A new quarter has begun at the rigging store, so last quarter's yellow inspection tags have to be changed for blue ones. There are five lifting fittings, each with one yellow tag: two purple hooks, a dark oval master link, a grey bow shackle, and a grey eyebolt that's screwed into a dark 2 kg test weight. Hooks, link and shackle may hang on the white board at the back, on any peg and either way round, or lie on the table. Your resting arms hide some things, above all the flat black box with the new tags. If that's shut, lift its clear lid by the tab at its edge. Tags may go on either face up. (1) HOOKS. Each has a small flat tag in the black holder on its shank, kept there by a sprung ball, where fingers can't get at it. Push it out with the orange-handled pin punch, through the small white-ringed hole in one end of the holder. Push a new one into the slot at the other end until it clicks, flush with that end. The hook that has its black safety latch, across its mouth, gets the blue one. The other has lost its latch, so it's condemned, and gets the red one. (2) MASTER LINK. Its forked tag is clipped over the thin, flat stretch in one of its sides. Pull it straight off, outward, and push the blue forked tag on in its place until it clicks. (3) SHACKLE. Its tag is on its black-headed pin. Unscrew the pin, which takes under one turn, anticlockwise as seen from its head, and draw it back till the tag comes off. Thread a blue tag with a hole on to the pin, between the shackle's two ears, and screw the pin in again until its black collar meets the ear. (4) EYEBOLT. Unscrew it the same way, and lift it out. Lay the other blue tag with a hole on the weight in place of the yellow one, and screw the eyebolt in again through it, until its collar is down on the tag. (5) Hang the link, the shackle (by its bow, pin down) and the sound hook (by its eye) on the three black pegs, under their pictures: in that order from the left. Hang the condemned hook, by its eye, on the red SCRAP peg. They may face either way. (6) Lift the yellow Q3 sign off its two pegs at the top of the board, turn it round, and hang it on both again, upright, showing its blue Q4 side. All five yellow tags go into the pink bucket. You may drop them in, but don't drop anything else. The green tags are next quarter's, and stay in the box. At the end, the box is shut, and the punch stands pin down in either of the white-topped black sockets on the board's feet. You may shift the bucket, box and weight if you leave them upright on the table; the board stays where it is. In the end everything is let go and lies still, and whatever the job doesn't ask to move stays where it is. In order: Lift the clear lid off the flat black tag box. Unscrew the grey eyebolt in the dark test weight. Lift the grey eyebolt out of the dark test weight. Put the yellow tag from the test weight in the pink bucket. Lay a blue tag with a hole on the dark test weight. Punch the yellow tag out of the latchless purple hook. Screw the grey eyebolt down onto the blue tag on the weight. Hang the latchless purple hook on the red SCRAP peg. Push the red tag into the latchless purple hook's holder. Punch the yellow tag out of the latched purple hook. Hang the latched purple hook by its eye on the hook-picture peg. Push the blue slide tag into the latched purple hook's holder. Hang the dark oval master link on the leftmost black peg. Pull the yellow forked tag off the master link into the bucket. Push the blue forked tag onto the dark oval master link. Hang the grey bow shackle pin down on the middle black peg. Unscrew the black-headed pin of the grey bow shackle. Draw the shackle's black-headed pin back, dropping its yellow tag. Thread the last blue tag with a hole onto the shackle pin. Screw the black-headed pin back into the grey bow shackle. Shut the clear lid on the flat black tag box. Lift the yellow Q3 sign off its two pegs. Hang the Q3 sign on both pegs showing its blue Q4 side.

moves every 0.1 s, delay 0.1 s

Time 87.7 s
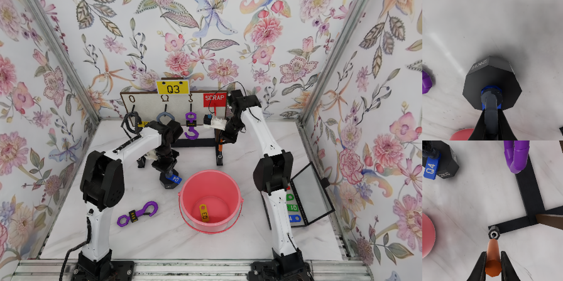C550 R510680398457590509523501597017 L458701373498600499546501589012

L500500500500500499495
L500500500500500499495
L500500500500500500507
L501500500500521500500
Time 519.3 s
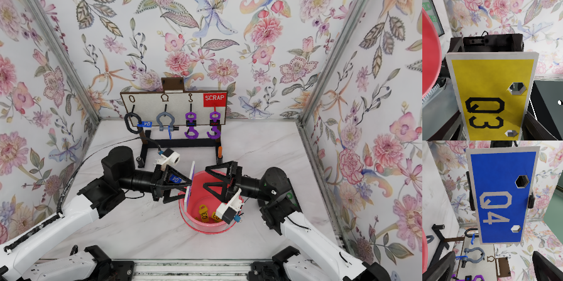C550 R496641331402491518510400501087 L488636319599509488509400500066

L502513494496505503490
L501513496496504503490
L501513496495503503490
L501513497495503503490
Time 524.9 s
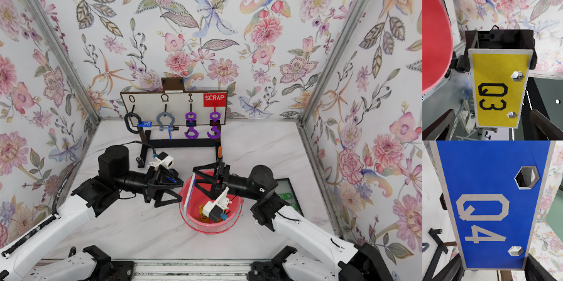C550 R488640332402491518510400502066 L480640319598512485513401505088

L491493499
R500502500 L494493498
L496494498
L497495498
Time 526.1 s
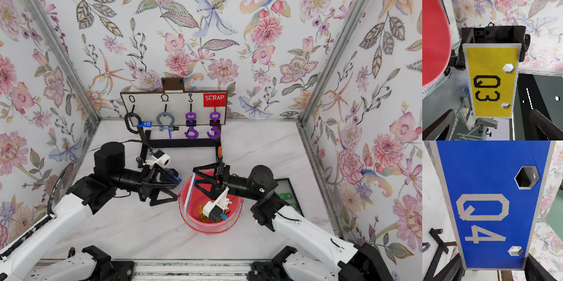C550 R488641332402491519509400503066 L478638319598511483512401503088

hold
R506500509500504501490
R512499518500508501490
R516497531499513501490
R518493540499517501490
R515491538499516501490
R511485541500517501490
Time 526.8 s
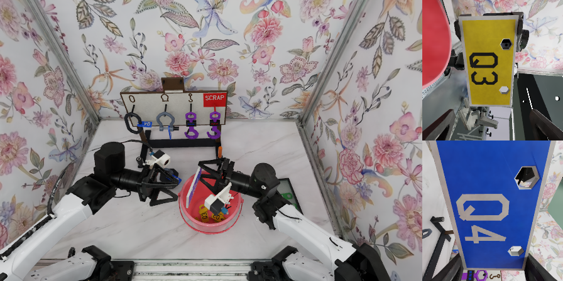C550 R492643341406493532509400504066 L478638319598511483512401503088

R508479545501518501490
R506479544501518501490
R503480545501519501490
R500480547501520500490
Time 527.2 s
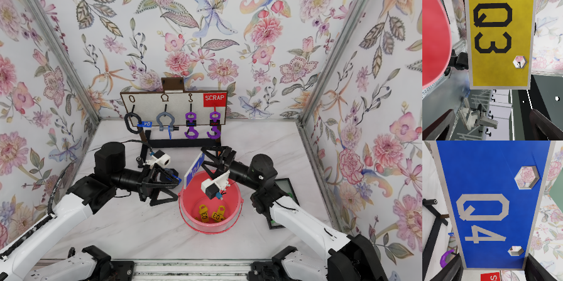C550 R493639354412493547510401504066 L478638319598511483512401504088

R498480544501519500490
R496478544502519499490
R494478543502519499490
R493479543502519499490
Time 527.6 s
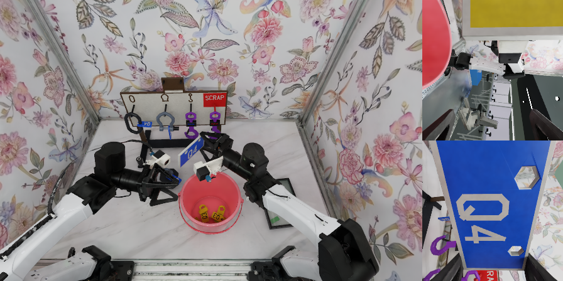C550 R491636367422495562509400503066 L478638319598511483512401504088

R492479544501520499490
R491480544501521499490
R491480541501520499490
R491481541501521498490
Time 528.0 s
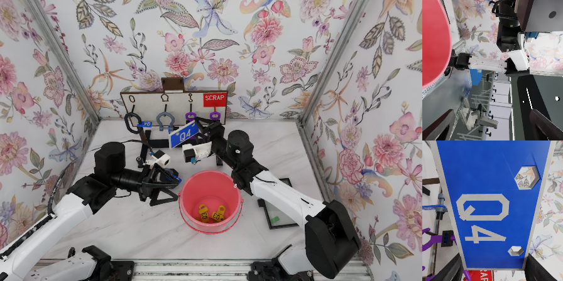C550 R486632380434496575508400502066 L478638319598511483512401504088

R490482542501522498490
R492483537501519498490
R491486538501521497490
R491487539500523497490
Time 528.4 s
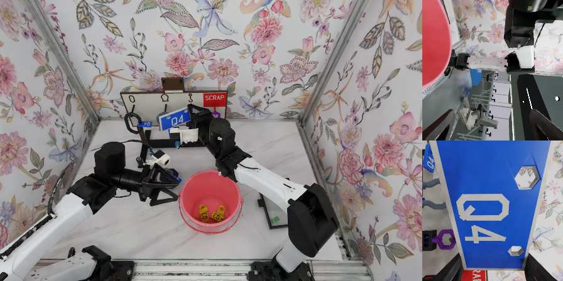C550 R481629392449499586505400502066 L478638319598511483512401504088

R493488530501519498490
R495493528500520497490
R498496528500522496490
R498492524501518497490
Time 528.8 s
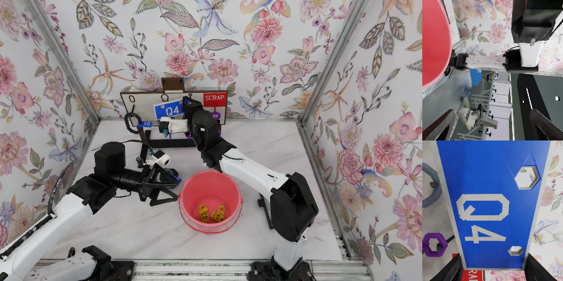C550 R477628402466501594503400502066 L478638319598511483512401504088

R499499521501519497490
R502503518500520496490
R502499516501518498490
R504500515501514498490
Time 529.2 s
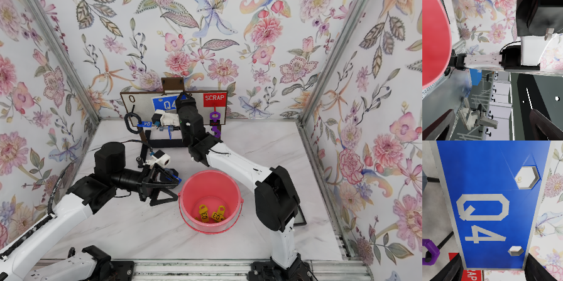C550 R475630408483502598499400502066 L478638319598511483512401504088

R507498514501511499490
R507495514501509499490
R505494513502507500490
R504495511501505500490
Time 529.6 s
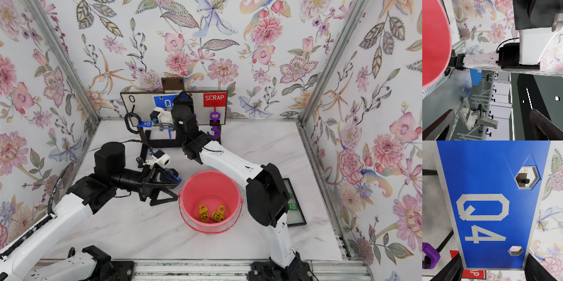C550 R476632411492503600498400503066 L478638319598511483512401503088

R503495511501503500490
R502494512
R502494514
R503494512
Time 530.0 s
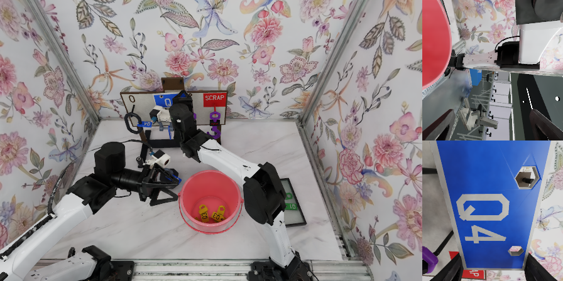C550 R476632413494503600497400503066 L478638319598511483512401503088

R503495510
R502495507
R501493506
R501493506
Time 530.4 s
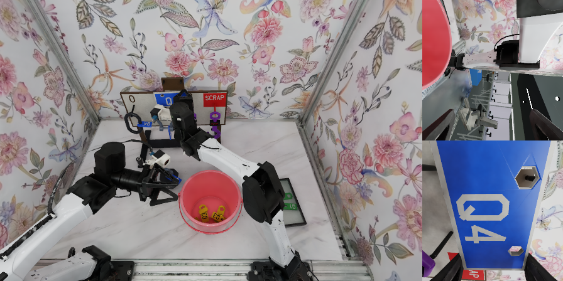C550 R476632414494504600497400503066 L478638319598511483512401503088

R501493506
R501495505
R501497503
hold
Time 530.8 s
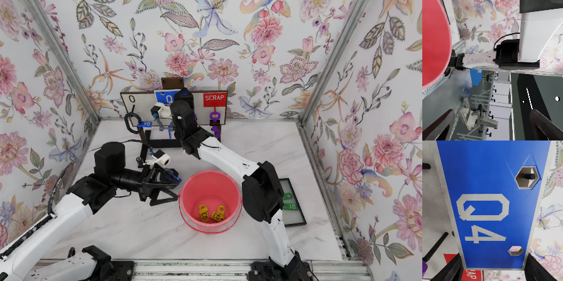C550 R477631415495502600498400502066 L478638319598511483512401503088

hold
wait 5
R499496501
R500493503
R500487506
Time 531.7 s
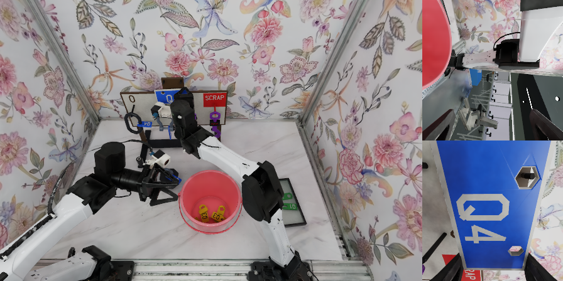C550 R477630415495501600498400501066 L478638319598511483512401504088

R501485508
R502491509
R502499509497500498490
R501507508496500497490
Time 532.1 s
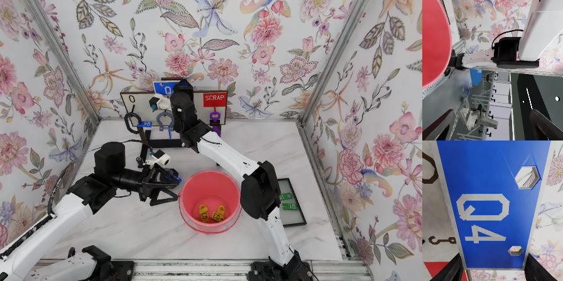C550 R477622418495498600501400498066 L478638319598511483512401504088

R500512507495500497490
R500512506496500497490
R500510504497500498490
R501507503
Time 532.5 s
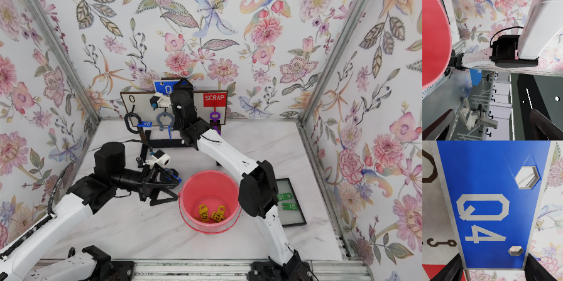C550 R477624420495501600499400501066 L478638319598511483512401504088

R501505501
R501504501
R502504501
R501503501
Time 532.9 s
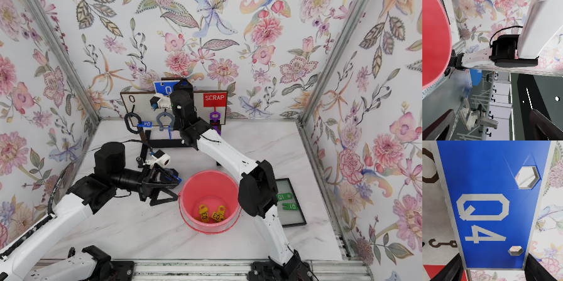C550 R477625420495501600498400501066 L478638319598511483512401504088

R501502500
hold
hold
R500501501
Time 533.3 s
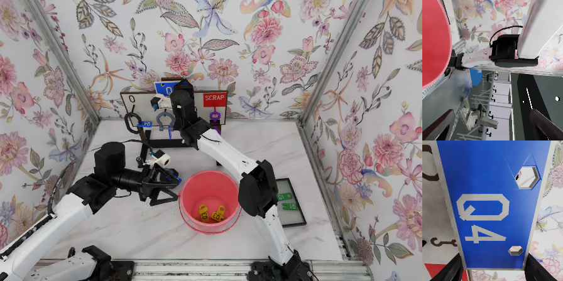C550 R477626420495502600497400502066 L478638319598511483512401504088

R500501503
R500502505
R500503508
R500503507
R500503507
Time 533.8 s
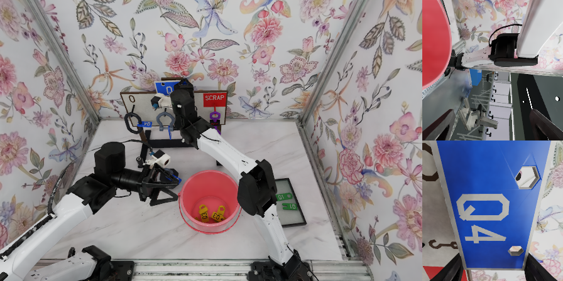C550 R477626422495502600498400502066 L478638319598511483512401504088

R499503507
R499502506
R499503507
R500504507
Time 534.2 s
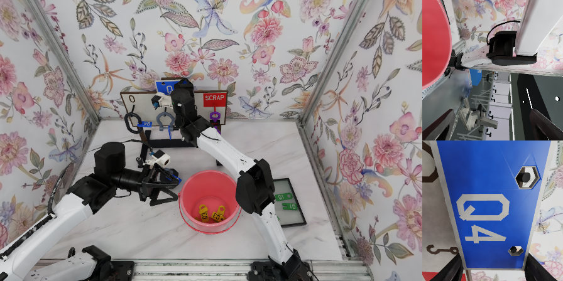C550 R477627424495502600498400502066 L478638319598511483512401504088

R500503506
R500503505
R500502505
R499501504
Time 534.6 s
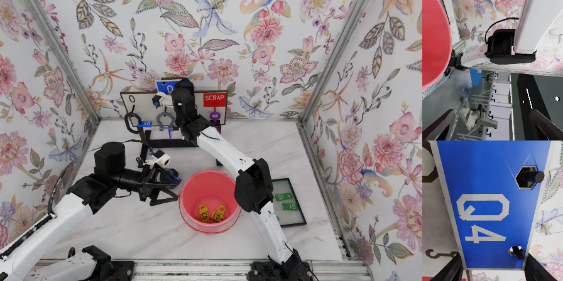C550 R477628426495502600498400502066 L478638319598511483512401504088

R499501502
hold
hold
hold
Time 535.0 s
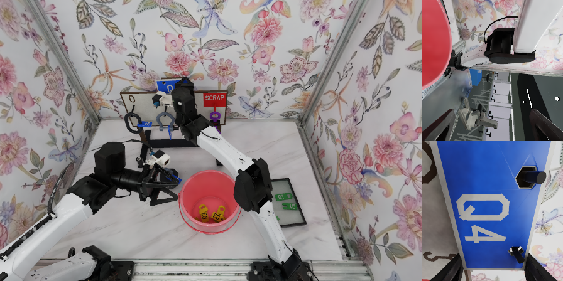C550 R477628426495502600498400502066 L478638319598511483512401504088

R500502500
R500503500
R500503500499500500523
R500503500499500500523
R500503500499500500521
R500503500
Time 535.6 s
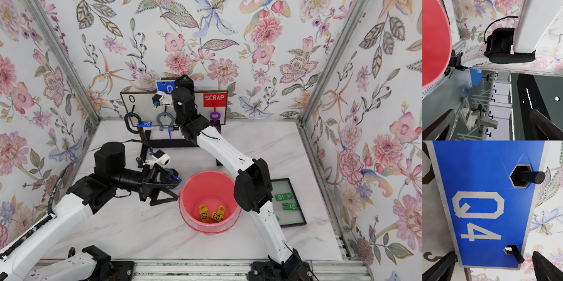C550 R477627426495502600499400502088 L478638319598511483512401504088

R499503500
R500503500
R499503493
R498502485
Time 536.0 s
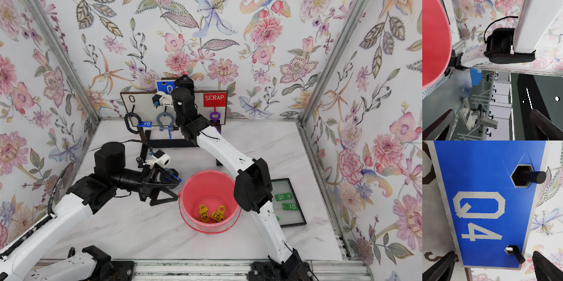C550 R477628426495503600498400503088 L478638319598511483512401504088

R499501470
R502488456
R500487460
R502485459
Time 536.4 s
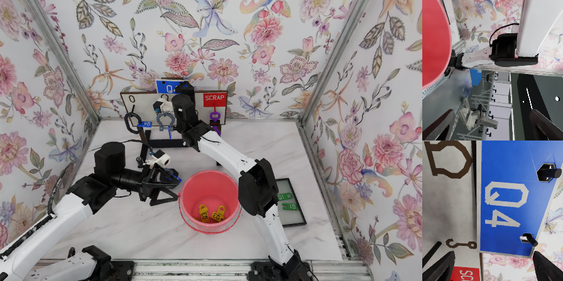C550 R476633418494507600495400507089 L478638319598511483512401504088

R511480458504502503500
R517478460505504504500
R531468469507507506500
R539465477508509507500
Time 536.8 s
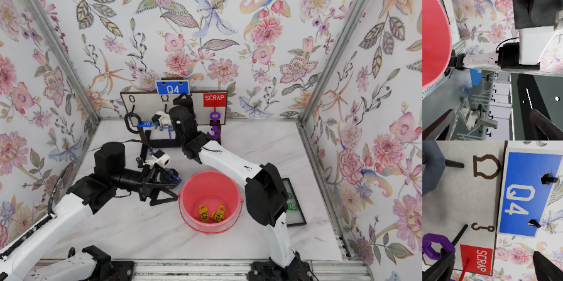C550 R478635408494509599493401508089 L478638319598511483512401504088

R546471483507510506500
R550475486506512505500
R555477490506513505500
R556479490505513504500
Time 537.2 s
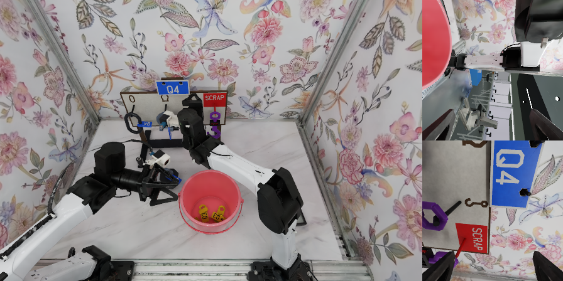C550 R490633405503507600494400507089 L478638319598511483512401504088

R556479489505512504500
R555478488506512504500
R554479487506512504500
R554480487506512504500
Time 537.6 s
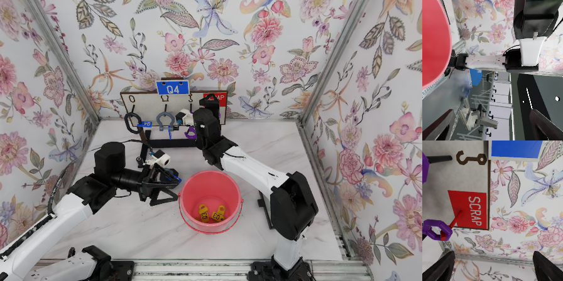C550 R506632404514506599495400507089 L478638319598511483512401504088

R553481488505512503500
R553482488505512503500
R553483487505512503500
R553485487505512503500
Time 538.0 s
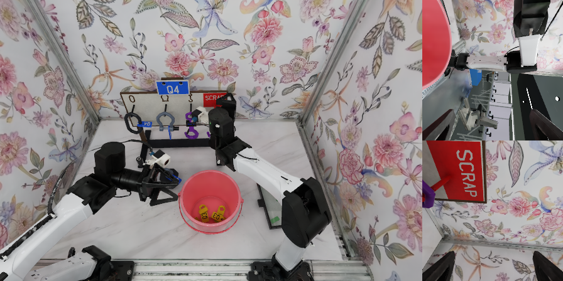C550 R522631403525506597496400507089 L478638319598511483512401504088

R552485487505511502500
R551485487505511502500
R551485486505511502500
R550485486504511502500
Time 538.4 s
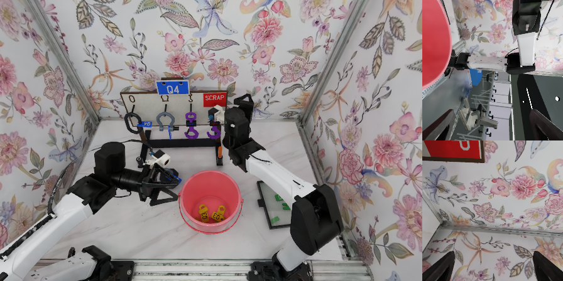C550 R538631401536505593497400507089 L478638319598511483512401504088

R548486486504511502500
R543487487504510502500
R536490488503508501500
R529492488503507501500
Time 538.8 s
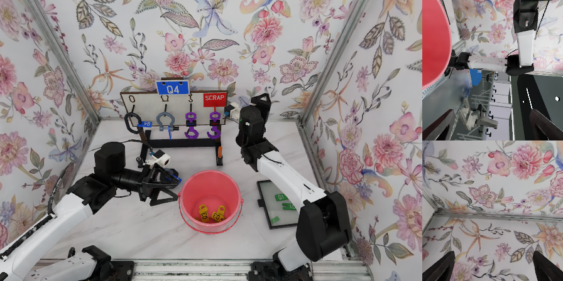C550 R551629400545504589499400505089 L478638319598511483512401504088

R524492489503505501500
R516492489503503501500
R514491490503503501500
R512490490503503501500
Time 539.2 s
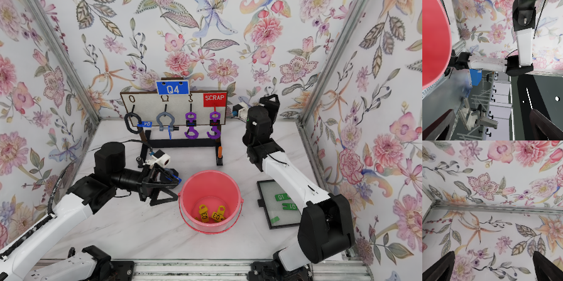C550 R557630399549504587499400506089 L478638319598511483512401504088

R513490490503503501500
R513490490503503501500
R513491490503503500500
R513491490503502500500
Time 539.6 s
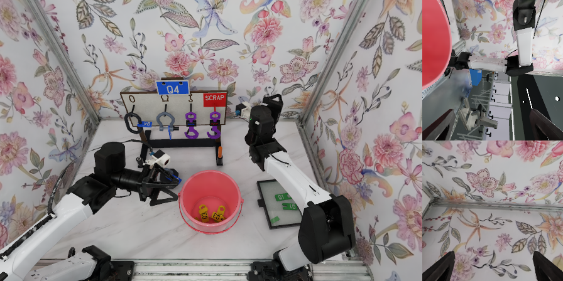C550 R560629399551504586499400505089 L478638319598511483512401504088

R511492490503502500500
R508490491503501501500
R505489491503501501500
R503489491504500501500
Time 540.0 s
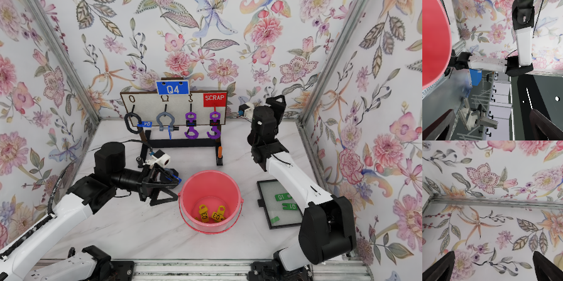C550 R562630399553505585499400506089 L478638319598511483512401504088

R503489491503500500500
R503489491503500500500
R503490493503501500500
R502494496
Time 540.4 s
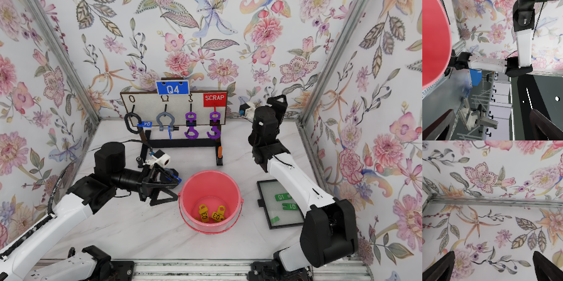C550 R563627397553503585500400503089 L478638319598511483512401504088

hold
R500502500
hold
hold
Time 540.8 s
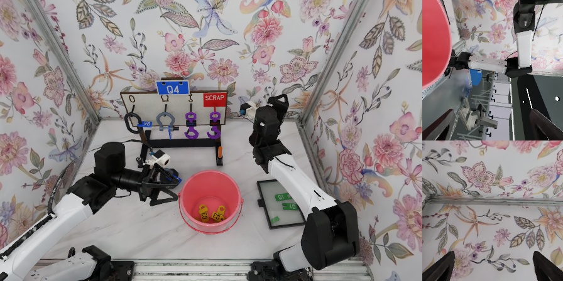C550 R563627397553502585500400503089 L478638319598511483512401504088

hold
hold
hold
hold
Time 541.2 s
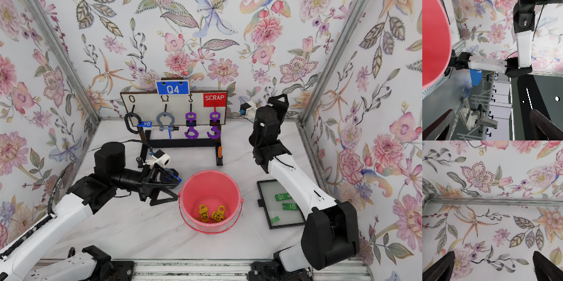C550 R563627397553502585499400503089 L478638319598511483512401504088

hold
hold
hold
hold
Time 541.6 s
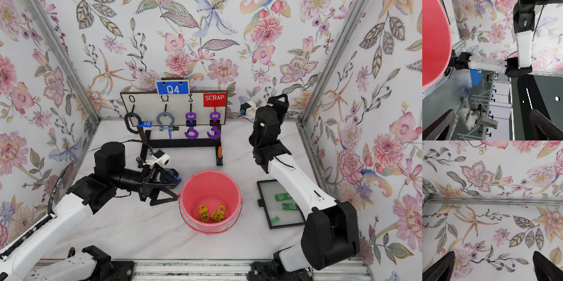C550 R563627397553502585499400503089 L478638319598511483512401504088

hold
hold
hold
hold
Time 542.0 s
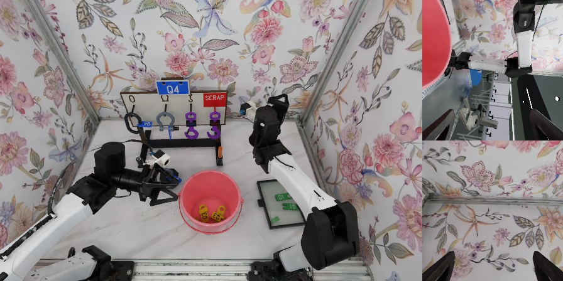C550 R563627397553502585499400503089 L478638319598511483512401504088

hold
hold
hold
hold
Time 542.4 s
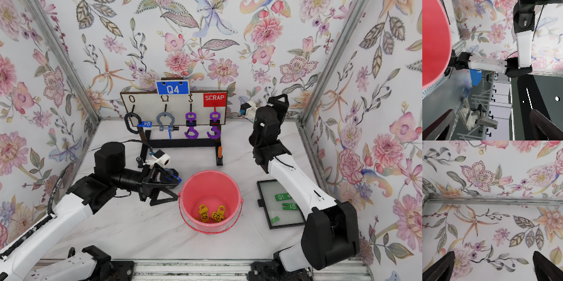C550 R563627397553502585499400503089 L478638319598511483512401504088

done
